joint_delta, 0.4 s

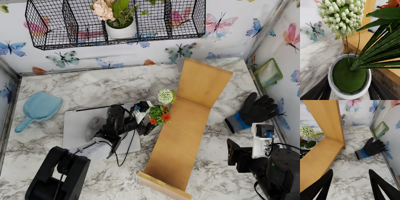R joints 5 44 35 -27 9 5, 278 -306 185, 81 -8 -57, -9 -100 0, 85. L joints -26 138 77 42 41 11, 463 -57 48, 33 -91 -26, -94 -35 2, 70. Camera 151 1 767, 47 -6 -88, -12 -99 0

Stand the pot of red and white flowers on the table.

R500500500500500500499 L497508497508472496484
